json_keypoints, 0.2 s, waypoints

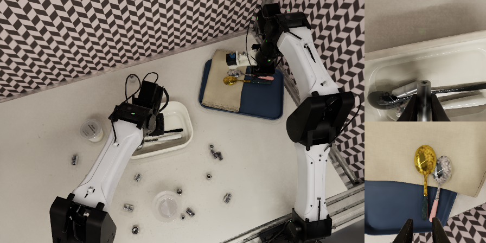R 501 -404 97, 13 -2 -99, 92 -38 13, 23. L 449 -4 51, 29 -7 -95, -29 -96 -1, 16. Camera 142 1 766, 37 -15 -92, -35 -94 1
{"right": {"points": [484.8, -401.2, 215.7, 481.1, -395.9, 93.9, 520.4, -411.9, 99.6]}, "left": {"points": [413.6, 5.0, 165.7, 443.4, -21.4, 51.0, 453.8, 13.4, 51.4]}}

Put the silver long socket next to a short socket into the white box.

{"right": {"points": [489.4, -412.5, 201.1, 486.7, -407.1, 79.3, 526.3, -422.9, 85.4]}, "left": {"points": [412.8, -1.7, 158.5, 447.7, -20.7, 44.9, 453.2, -1.5, 45.1]}}
